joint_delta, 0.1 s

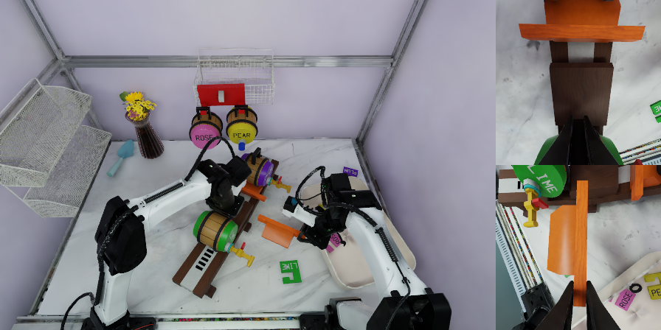R joints 3 69 58 -69 -26 -54, 210 -216 155, 12 44 -89, 87 -48 -13, 14. L joints -44 119 104 -65 -4 -16, 322 -1 111, 17 -9 -98, -47 -88 -1, 14. Camera -126 -55 884, 64 -1 -77, -2 -100 0

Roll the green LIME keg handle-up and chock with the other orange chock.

R506553460616479505486 L484419415563475495499
